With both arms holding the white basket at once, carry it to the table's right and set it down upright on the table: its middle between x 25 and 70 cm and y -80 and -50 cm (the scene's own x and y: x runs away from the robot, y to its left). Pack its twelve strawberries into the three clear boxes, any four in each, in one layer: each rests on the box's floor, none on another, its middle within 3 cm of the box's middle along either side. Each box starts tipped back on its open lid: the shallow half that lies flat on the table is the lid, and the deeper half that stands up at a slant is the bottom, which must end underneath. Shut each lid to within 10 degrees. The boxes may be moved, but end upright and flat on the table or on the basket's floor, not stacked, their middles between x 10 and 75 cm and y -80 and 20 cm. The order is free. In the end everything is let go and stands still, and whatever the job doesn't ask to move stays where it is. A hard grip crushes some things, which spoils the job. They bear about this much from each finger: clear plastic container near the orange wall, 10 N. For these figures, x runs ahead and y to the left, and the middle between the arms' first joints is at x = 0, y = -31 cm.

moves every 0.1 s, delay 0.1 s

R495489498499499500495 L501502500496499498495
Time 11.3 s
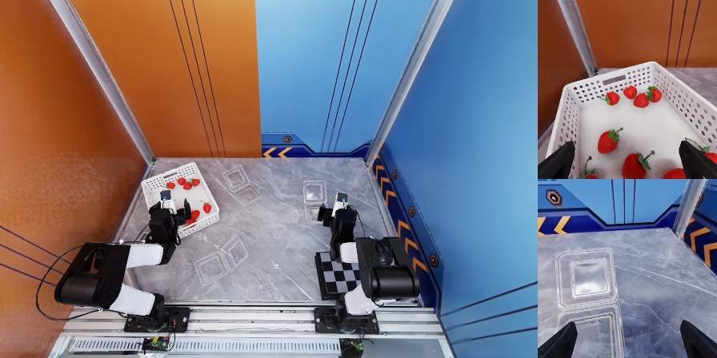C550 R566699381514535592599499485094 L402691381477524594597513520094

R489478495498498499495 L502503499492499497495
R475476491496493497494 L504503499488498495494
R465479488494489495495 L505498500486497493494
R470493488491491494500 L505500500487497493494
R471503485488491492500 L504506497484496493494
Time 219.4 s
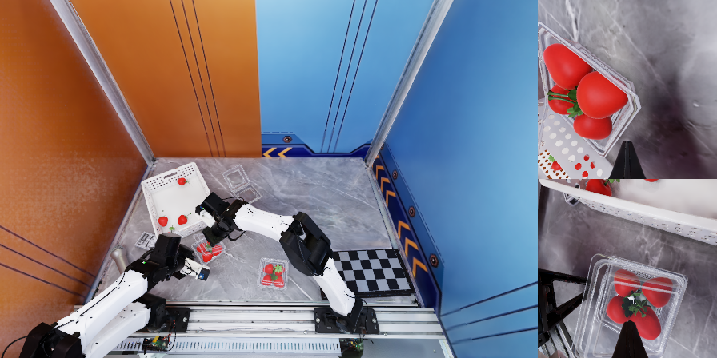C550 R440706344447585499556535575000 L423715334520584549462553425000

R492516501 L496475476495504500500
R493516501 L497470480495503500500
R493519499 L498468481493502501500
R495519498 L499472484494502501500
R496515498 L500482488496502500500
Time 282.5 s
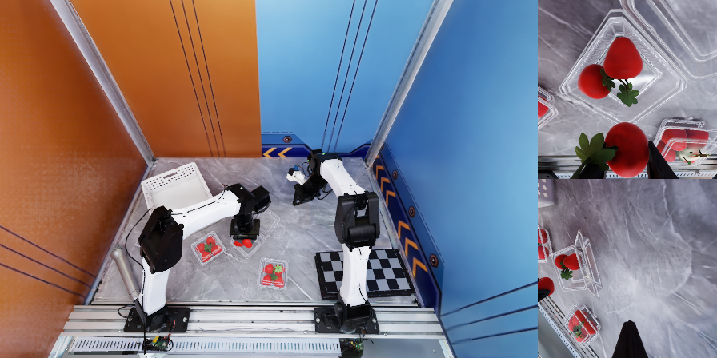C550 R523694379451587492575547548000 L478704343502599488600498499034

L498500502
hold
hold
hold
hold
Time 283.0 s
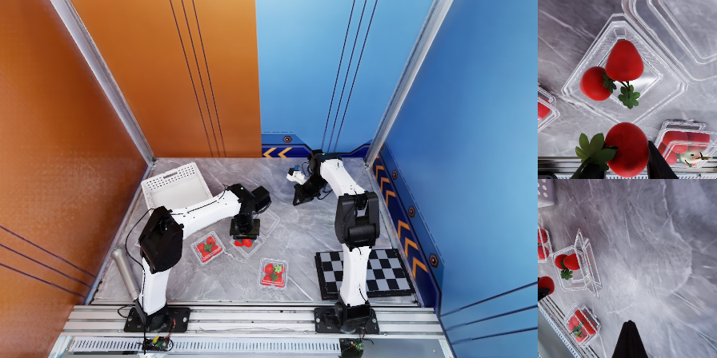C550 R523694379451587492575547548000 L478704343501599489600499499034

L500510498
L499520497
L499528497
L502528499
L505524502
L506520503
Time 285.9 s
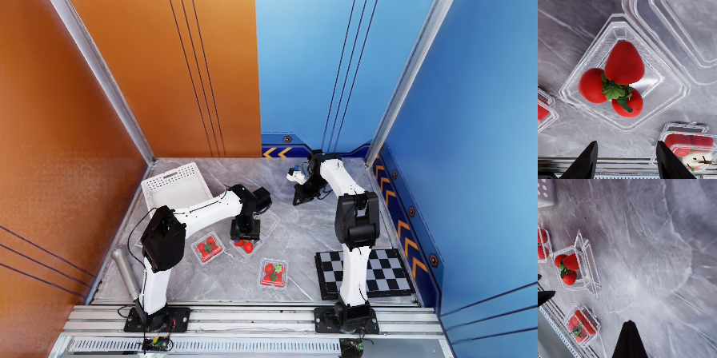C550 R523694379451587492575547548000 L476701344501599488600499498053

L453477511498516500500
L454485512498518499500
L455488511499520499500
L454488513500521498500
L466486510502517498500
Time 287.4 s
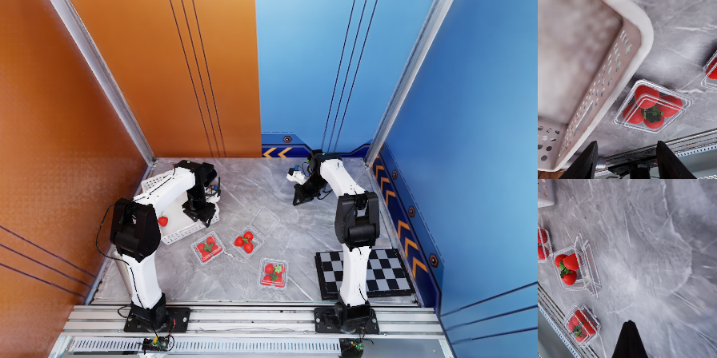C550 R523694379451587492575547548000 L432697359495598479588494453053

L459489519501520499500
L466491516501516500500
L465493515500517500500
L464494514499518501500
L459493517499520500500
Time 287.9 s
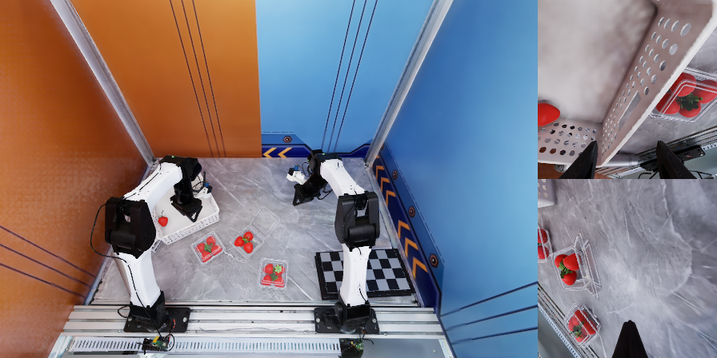C550 R523694379451587492575547548000 L419695365493598480578493438053

L465494514499515501500
L465494513500516501500
L464493514500518501500
L459493517501520501500
L465493514502515501500
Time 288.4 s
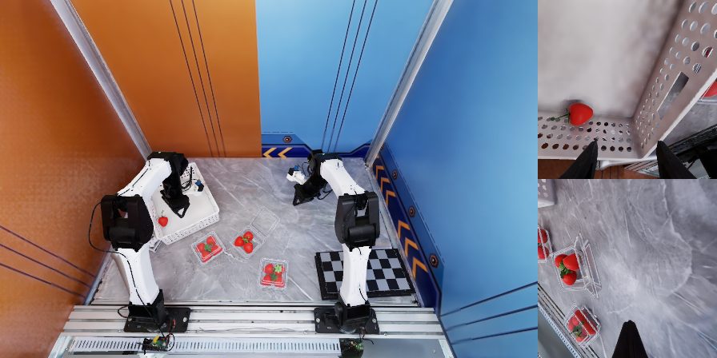C550 R523694379451587492575547548000 L405695371490598481567492426053

L464496513500516501500
L465498515500518501500
L464500518500519501500
L469500512499515501500
L478504509500512501500
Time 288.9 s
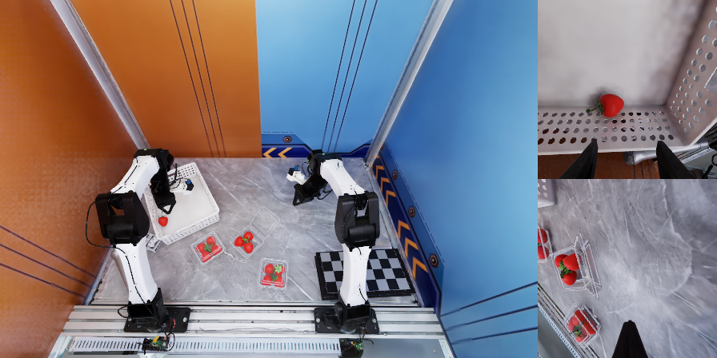C550 R523694379451587492575547548000 L391696375487597481554491417053

L486508507500509500500
L489511506500506500500
L489513505500504500500
L489513504
L490511504
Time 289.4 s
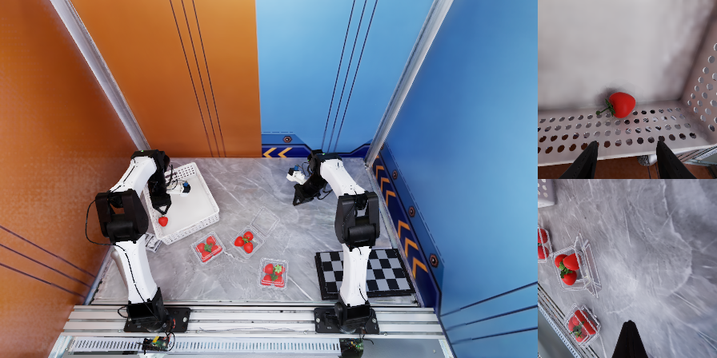C550 R523694379451587492575547548000 L388700376487597480549489413053

L491509504501502501500
L491509504
L491509504500502500500
L492507503
L493505503
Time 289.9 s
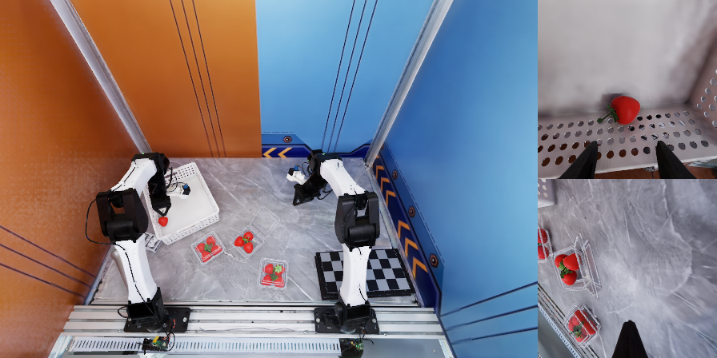C550 R523694379451587492575547548000 L387704377486597480548488413053

L494501503
L495500502
L495500502
L495500502
L496500501
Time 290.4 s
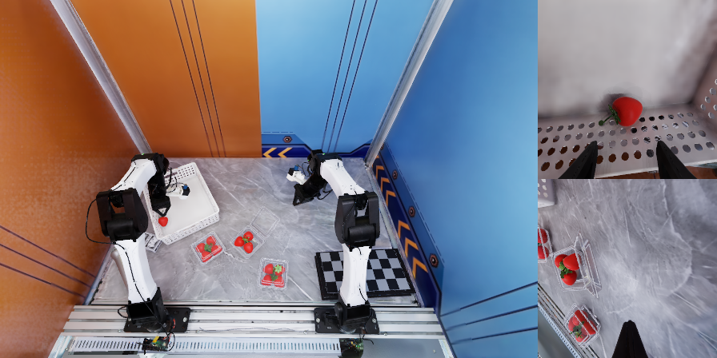C550 R523694379451587492575547548000 L386704377487597480547489413053

L498500501
hold
hold
hold
L500510497
L499520495
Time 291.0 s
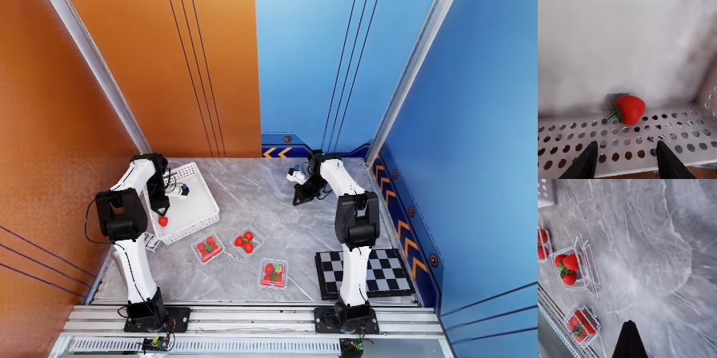C550 R523694379451587492575547548000 L386705377486597480547489412053

L499526494501499499500
L498524498503498499500
L497517503505498500500
L497512505506499500500
L497510505505500500500
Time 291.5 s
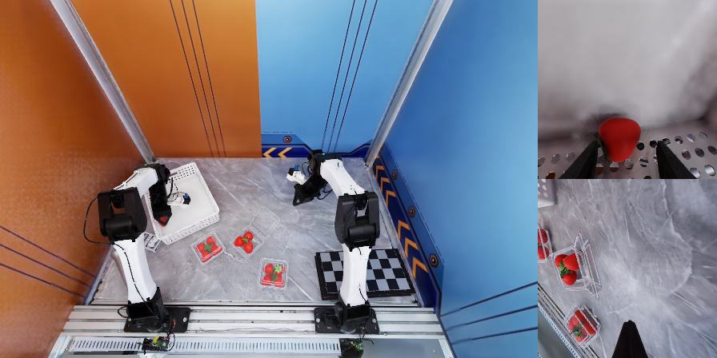C550 R523694379451587492575547548000 L385716373487597477548486413053

L498510504505500500500
L498504505504500500500
L499500505504500500500
L499496505504499500500
L500496503
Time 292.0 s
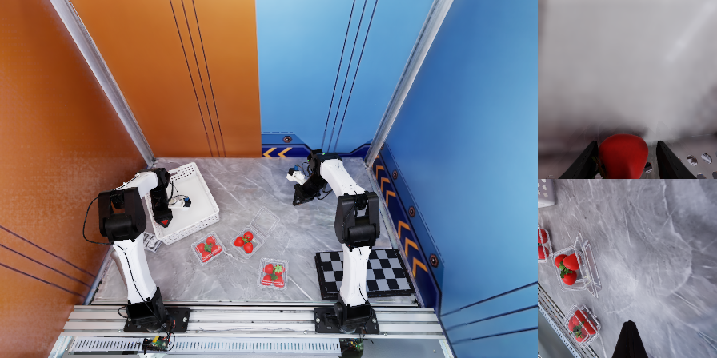C550 R523694379451587492575547548000 L384720373487597480547488413053

L500495502502499499495
L500494502502499499495
L500494502502499500494
L500494502502500500494
L501494502502500500494
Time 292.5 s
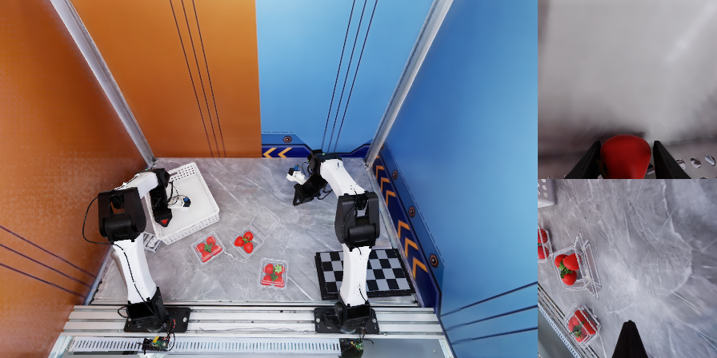C550 R523694379451587492575547548000 L384720373487597480548488413044

L501494502502500500494
L501495502501500500494
L501496502501500500494
L501498501500500500494
L501499501500500500494
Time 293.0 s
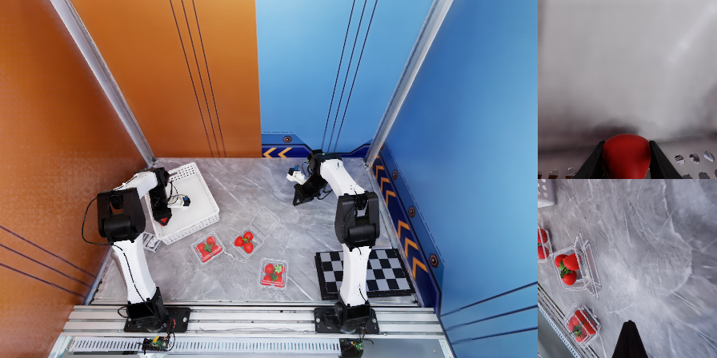C550 R523694379451587492575547548000 L384719374487597481548489413038

L501499501500500500495
L501498501500500500495
L501499501500500500507
hold
L503485502
L505470504
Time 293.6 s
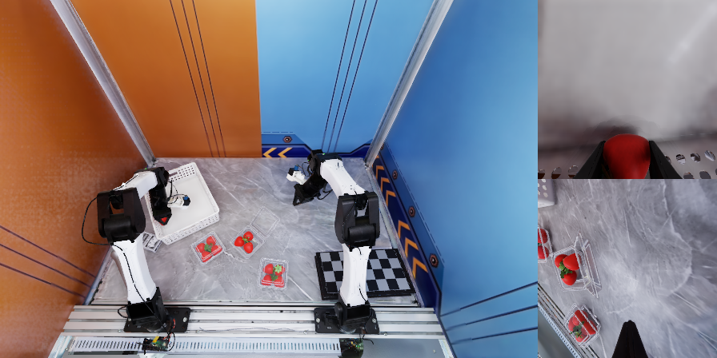C550 R523694379451587492575547548000 L384718374487597481548489413038

L506449506501500500500
L509437504502500500500
L517436495503498500500
L524439489504496499500
L536462481502491497500
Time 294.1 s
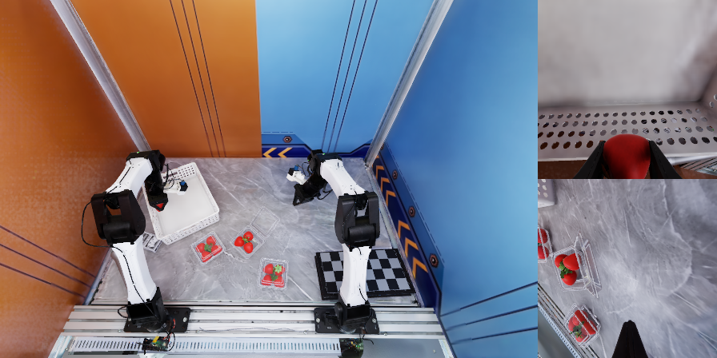C550 R523694379451587492575547548000 L387695379485598490548499412038

L543482481500486495500
L546498481499483494500
L546507481497481493500
L546509482497480493500
L546506484498480494500
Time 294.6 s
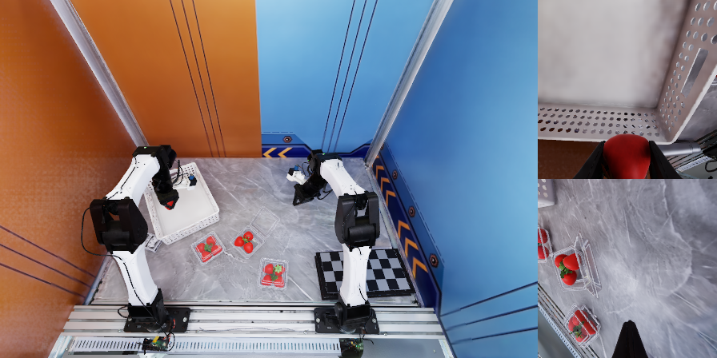C550 R523694379451587492575547548000 L404689373491599490560498420038

L534505488498484495500
L534505488497484496500
L536505487496483496500
L542506484495482497500
L534506485495485497500
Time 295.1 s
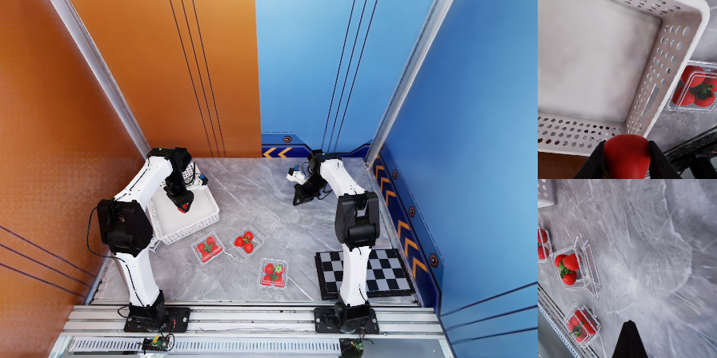C550 R523694379451587492575547548000 L419688370497599489573494432038

L535506485496485497500
L536506485498483497500
L540505484499481497500
L534504489500485497500
L535505492502484497500
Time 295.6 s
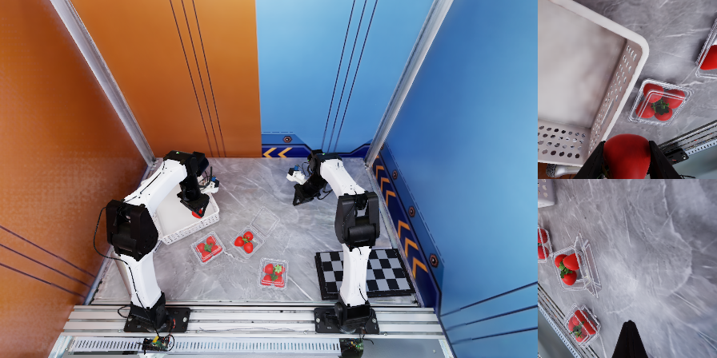C550 R523694379451587492575547548000 L434688363501599486582491444038

L537507493502483497500
L542508491502481497500
L535507494502485497500
L536508495502485497500
L537508495503483497500
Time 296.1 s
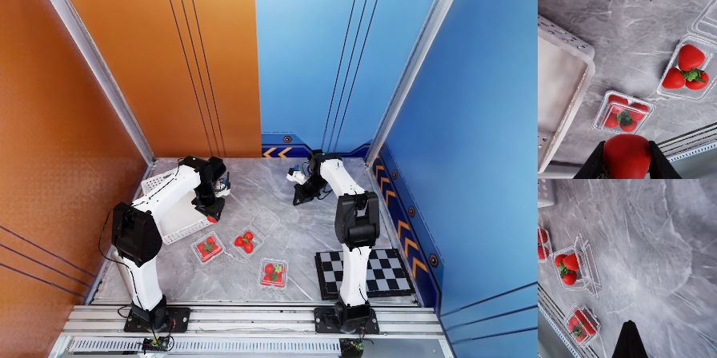C550 R523694379451587492575547548000 L448689359506599489590490457038

L542509493503481496500
L534508494502485497500
L535508495502484496500
L537508496503483497500
L543509494503481497500
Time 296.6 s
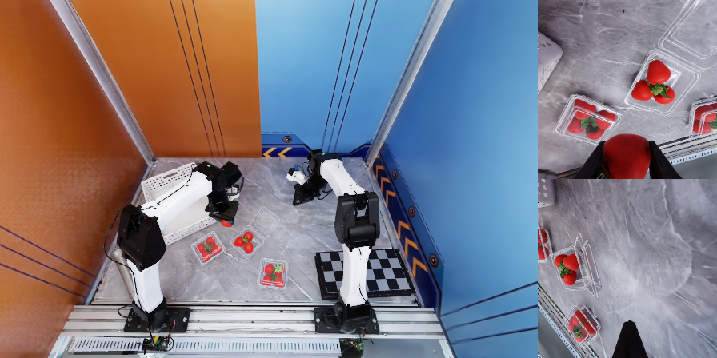C550 R523694379451587492575547548000 L462690356510599493596489473038

L535509495502486497500
L535513496502484497500
L535516498502482497500
L537519498502481497500
L532520498501485499500
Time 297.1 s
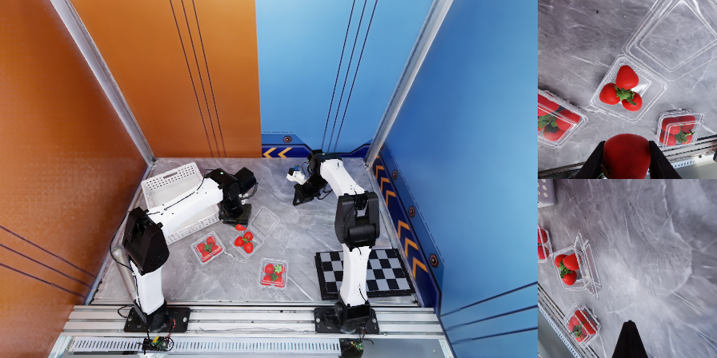C550 R523694379451587492575547548000 L476690351515599498598485489038

L521528501500489500500
L513534505500492501500
L509536506500494502500
L508535505500496502500
L507532506500497502500
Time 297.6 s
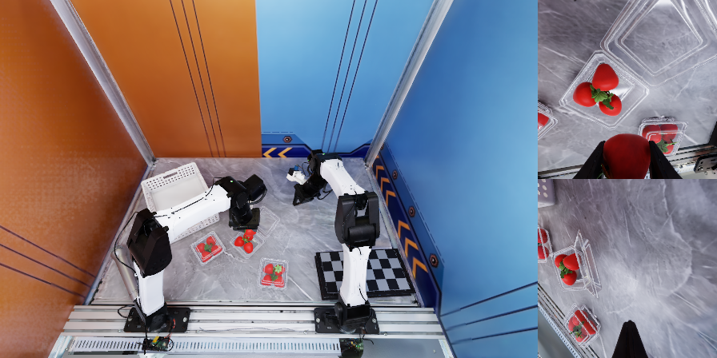C550 R523694379451587492575547548000 L482695350517599499599483498038

L506530505
L506529505
L505529504
L505529503
L504527503
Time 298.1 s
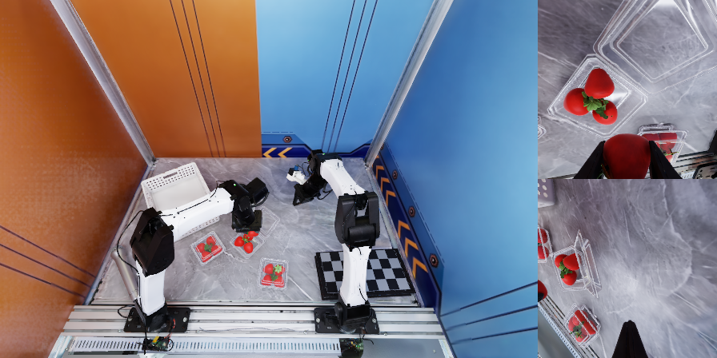C550 R523694379451587492575547548000 L484699350517598500598483499038

L503524503
L501522503
L500521502500499503500
L500521502500499503500
L499518502500499503500
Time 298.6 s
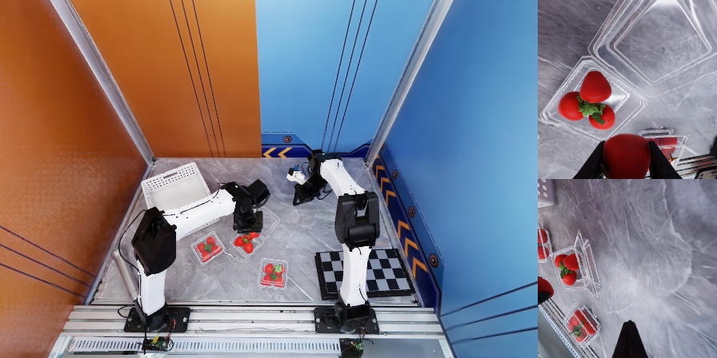C550 R523694379451587492575547548000 L484702350516599500599484499038

L500511503
L500503503
hold
hold
hold
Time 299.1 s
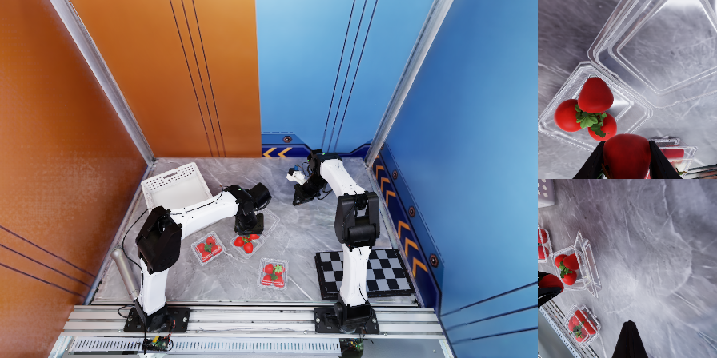C550 R523694379451587492575547548000 L484705351515599501599485500038

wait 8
R492509504499500500500 L500509500
R484517507498500501500 L501520500
R475528511498500502500 L502526501
R468534514497499503500 L504527504
R470528513498500504500 L506522506
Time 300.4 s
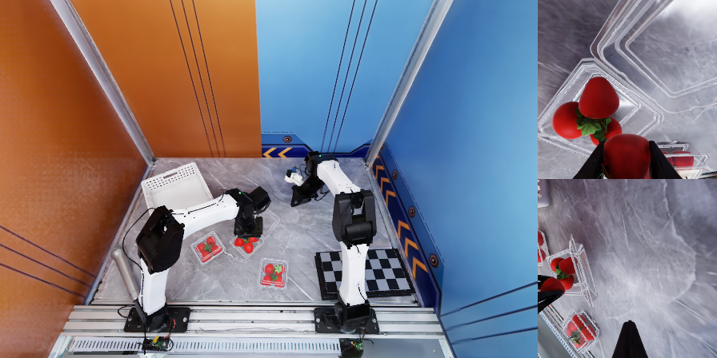C550 R519701380451587489574548547000 L483711350513599499599487500038

R480516511500501504500 L506519506
R489503509502501503500 L506517506
R493498507502501503500 L505519505
R495498505 L503521504
R495498504 L503516503
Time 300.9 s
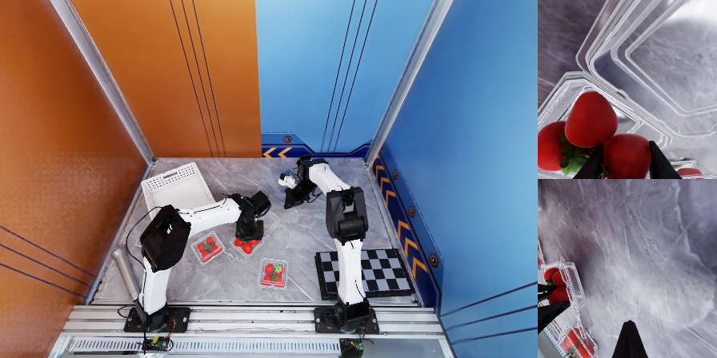C550 R515706382450586488574549546000 L484717350514599500599486500038

R496498504 L503510504
R496499503 L504505504
R497500502 L503504504
R498501501 L502504503500500500514
L502504502500500500506
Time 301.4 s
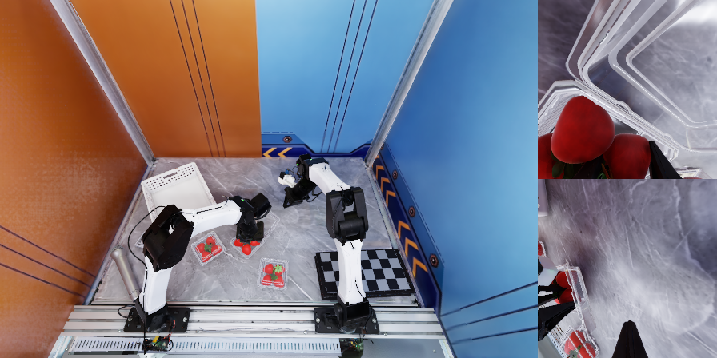C550 R514705383448585490573550546000 L484719351515599500599485500043

R500502499 L502503502
R500502499 L502501503
R500502499 L502499503
R500502499 L502499502
L502498502
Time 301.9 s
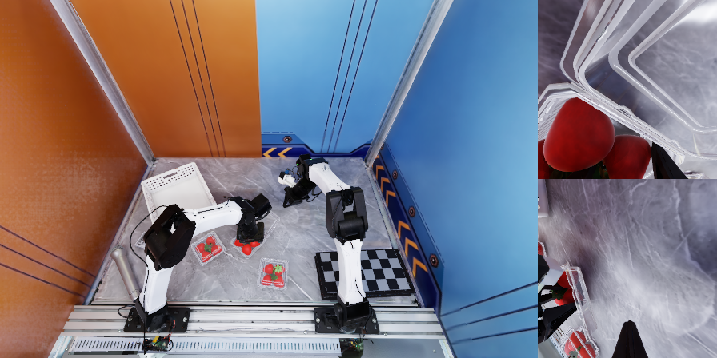C550 R514705383448585490573550546000 L484720351514599500599486500044

L502498501
L501498502
L501488501
L501478501
L500466499
L497457497
L489457489502498500495
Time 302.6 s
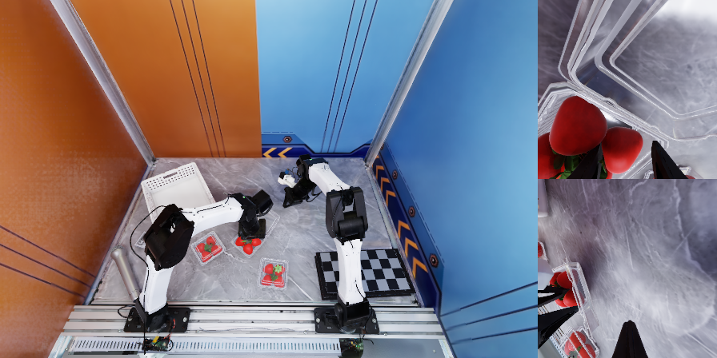C550 R513705383448585490573550546000 L486715353516599501599484500044

L483457482506495500495
L476469475511492499494
L474482472515489499494
L473496474518486498494
L477500481521485497494
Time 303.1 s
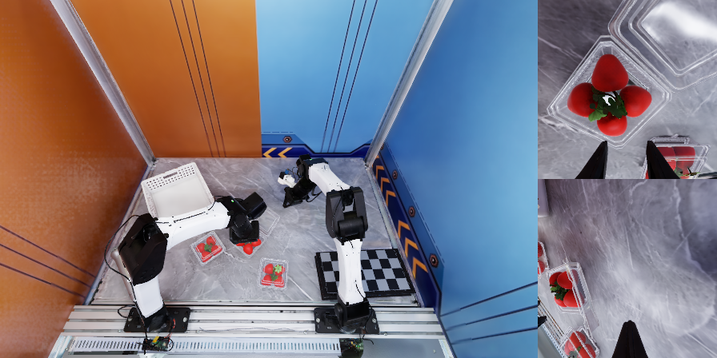C550 R513705383448585490573550546000 L478707342514598512599485505033

L480499486523484495494
L482497489524483493494
L488494497519486494494
L489493499518487494494
L490494499517488494494
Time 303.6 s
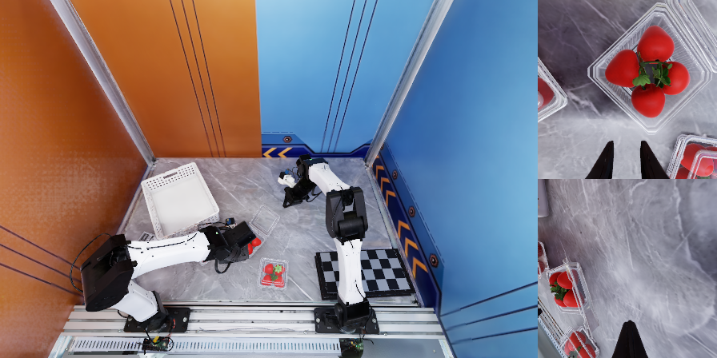C550 R513705383448585490573550546000 L471709335513593535597481514022

L485497494516488496494
L488495495513491496494
L490494499512491496494
L489494500510492496494
L489496497509493497495
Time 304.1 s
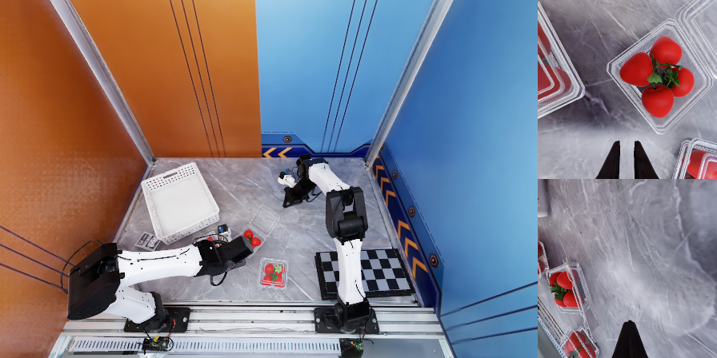C550 R513705383448585489573550546000 L467710332511587548595477520011

L489496497509494497495
L489497497509494498495
L489497497508494498495
L490496498507494498500
L492496500506495498500
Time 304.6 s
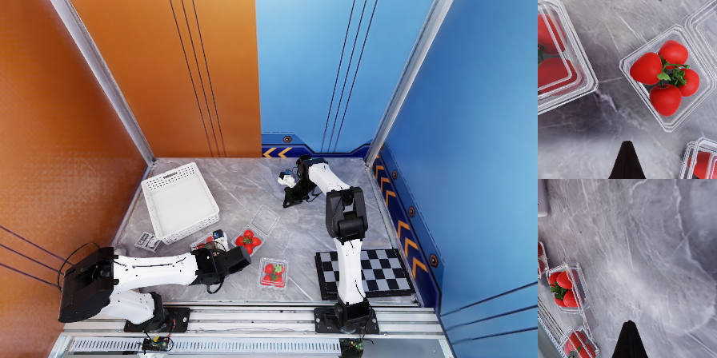C550 R513705383448585489573550546000 L465710329510584554594474522000

L493496501505497498500
L493496502504498499507
L493496501503498499500
L494496501503498499500
L494496501503499499500
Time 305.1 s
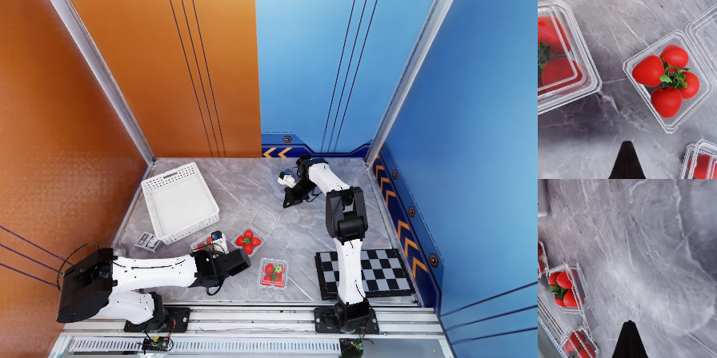C550 R513705383448585489573550546000 L465710330509582556593473524000

L495497500
L497499500
hold
hold
hold
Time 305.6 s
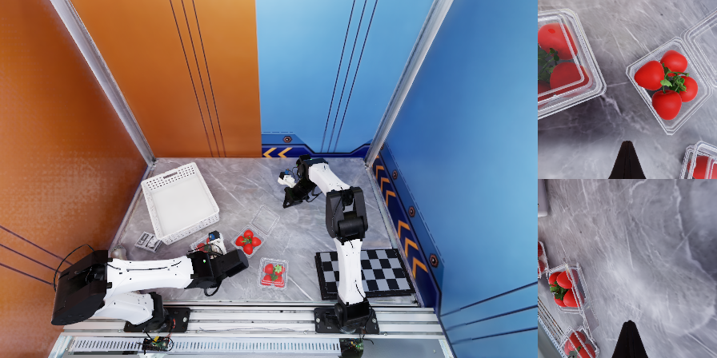C550 R513705383448585489573550546000 L464709330510581558593472524000

hold
R499501508500497500500 L503507506499499500500
R497502517500495500500 L505514512499498500500
R491509515500495500500 L507520517499497500500
R487515506501497500500 L508523519499497501500
R484519495 L511522519499498500500
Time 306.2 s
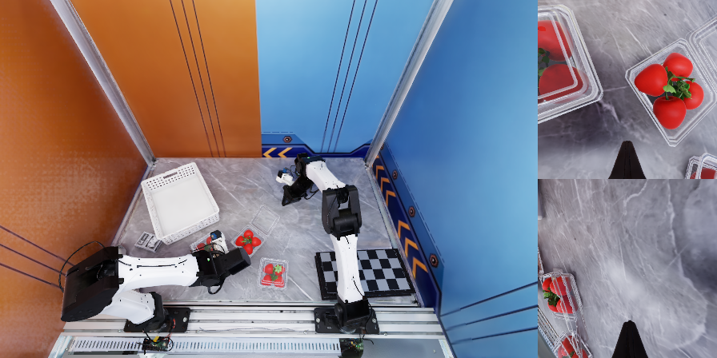C550 R512709387449585487571551549000 L464714333507581559592472527000

R482523496 L512520520500498499500
R483522500 L512512515
R485521504503502501500 L511504511
R490514507502502501500 L510498507
R495507508502502501500 L508498506
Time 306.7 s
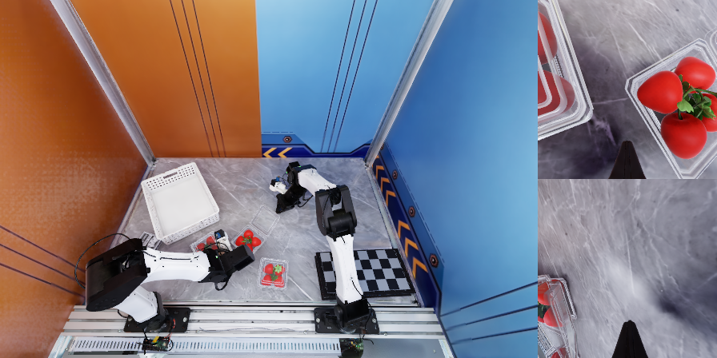C550 R505719383449585484570551550000 L466719337505581559592472529000

R498501508502503500500 L506499505
R499497507502503500500 L506499504
R494486500 L505500503
R490476493 L503501501
R486465486 L501502499
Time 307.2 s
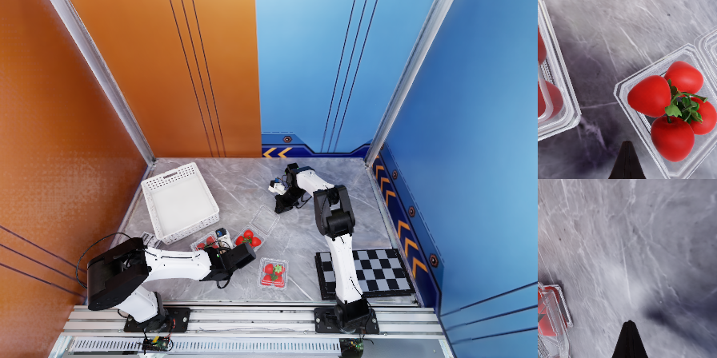C550 R504720383449585484571551549000 L467719339506580560591471529000

R484454483503501501500 L501502499
R484446483504501501500
R484446482503502501500
R483453477
R482460473
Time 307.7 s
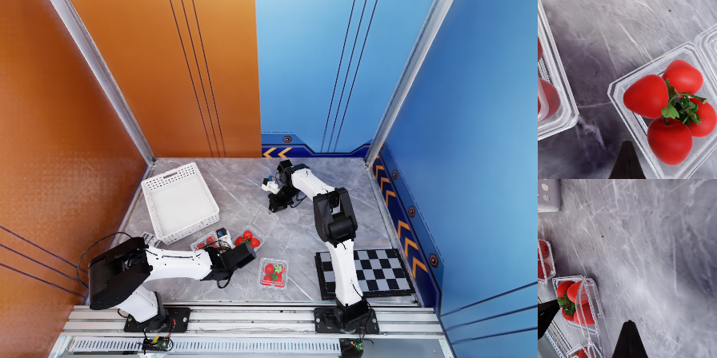C550 R496706376449585486570551551000 L468719338507581558592472529000

R480468469
R478473468
R476480468502503500500
R474485470503503501500
R473494475504503502500
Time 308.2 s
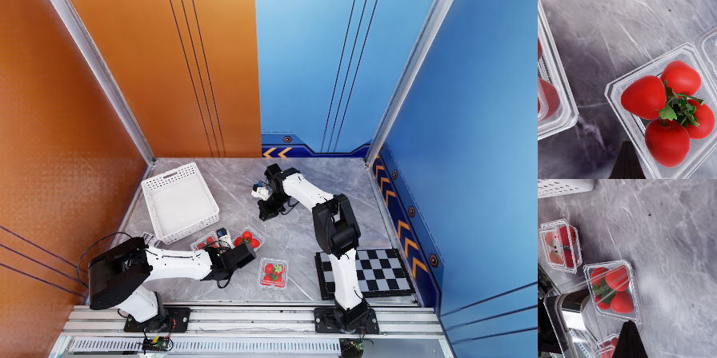C550 R487702361451585481570551549000 L468719338507581558592472529000

R473501479505504502500
R477508486506504503500
R480511492506504503500
R484508501507504504500 L495495492
R486504507508504504500 L490491485
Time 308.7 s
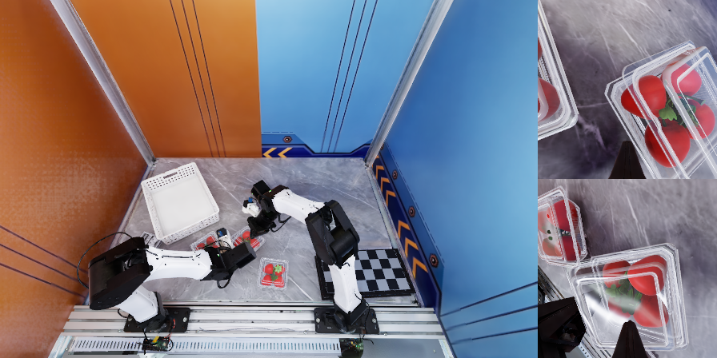C550 R480711349453586479571551548000 L468719338507581558592472529000

R489503508507504504500 L490478478
R491506507507503503500 L489468473
R493504507506502503500 L489473478
R495501507505502502500 L488469485500497503500
R497501506504502501500 L487464490500497504500
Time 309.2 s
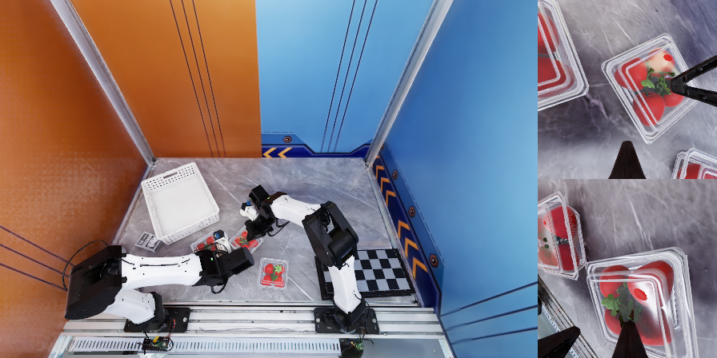C550 R477713350449584483570553548000 L468709331510581558591469527000

R499500505504501500500 L487468492501497504500
R500501504504501499500 L488479494501498503500
R500501504504501499500 L487493496501498504500
R500501504504501499500 L487499497501498504500
R501501504503501499500 L491498498501498503500
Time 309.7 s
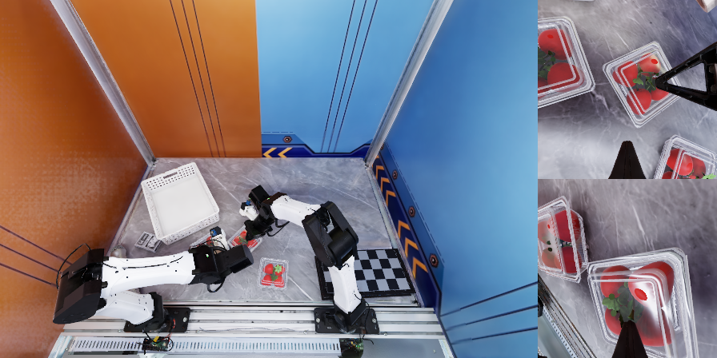C550 R476713350448584484569553549000 L467702330508582557591471528000

R501489503503501499500 L492498499502498502500
R502479503503501498500 L493497499
R502476503503501498500 L495497499
R502469503503501499500 L496498499
R501465504503501501500 L497499500
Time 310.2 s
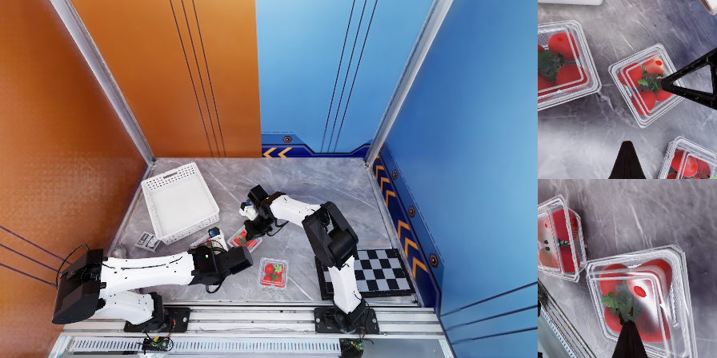C550 R477712350451586483572550548000 L466701330507581558591472529000

R499462504503501502500 L498501500
R497463505504501503500 L498502500
R498467504503501503500 L499502499
R499470504503501503500 L499502499
R499470504503501503500 L499502499
